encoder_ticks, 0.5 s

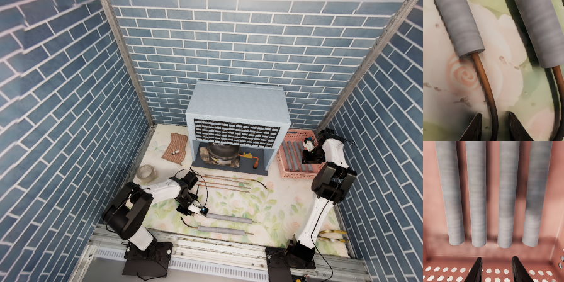R joints -24 135 123 -69 -4 -25, 456 -494 82, 15 1 -99, 2 -100 -1, 31. L joints -31 93 43 -38 20 85, 177 130 15, -17 -30 -94, -89 45 2, 28. Camera -92 29 906, 64 3 -77, 4 -100 0
1780,3589,3447,1265,2001,1767,31,1691,3111,2538,1611,2278,3012,28

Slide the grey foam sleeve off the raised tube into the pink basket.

1792,3400,3300,1214,1968,1588,32,1691,3121,2529,1633,2275,3011,0
